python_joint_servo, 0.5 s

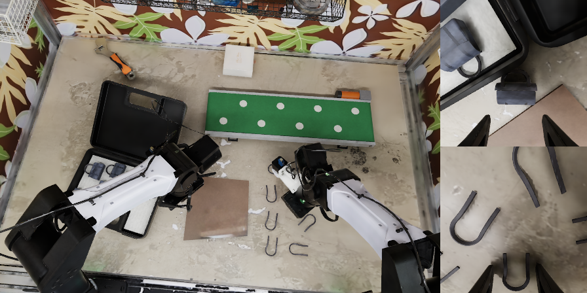R joints 18 95 49 -37 -3 -24, 269 -199 15, 9 9 -99, 68 -74 0, 46. L joints -42 106 70 -55 -6 -88, 257 106 46, 4 10 -99, 72 -70 -4, 56. Camera 62 -3 875, 37 2 -93, 8 -100 1
right.servo_j([0.322, 1.667, 0.862, -0.641, -0.051, -0.420])
right.gripper.move(0.046)
left.servo_j([-0.729, 1.853, 1.230, -0.958, -0.098, -1.530])
left.gripper.move(0.056)

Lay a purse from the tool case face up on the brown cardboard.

left.servo_j([-0.690, 1.818, 1.204, -0.929, -0.119, -1.489])
